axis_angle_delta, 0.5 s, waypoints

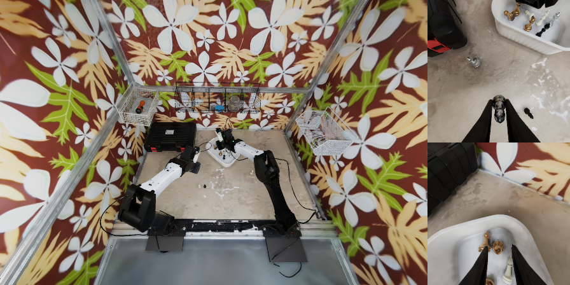R 552 18 61, 62 35 -70, 50 -87 0, 39. L 325 176 111, 47 -19 -86, -36 -93 1, 24. Camera -116 66 895, 63 -1 -78, 0 -100 1

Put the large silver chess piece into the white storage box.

right position: -2.7 -2.1 5.2; rotation: -0.36 0.77 -0.52 3.6; gripper: 4.6
left position: 7.4 -5.0 0.4; rotation: -0.37 -0.89 -0.26 6.2; gripper: 0.0
